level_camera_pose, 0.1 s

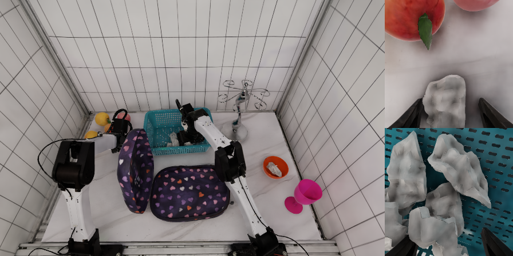R -25 846 612, -20 97 14, 93 14 35, 76. L -367 873 624, -22 83 50, 92 2 38, 68. Camera 887, 0 76 64, 100 0 0
R494711403480597514593514535076 L408718406478583550592502538068

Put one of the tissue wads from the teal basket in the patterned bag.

R494711403480597514593514535072 L408719405477585548592503538066
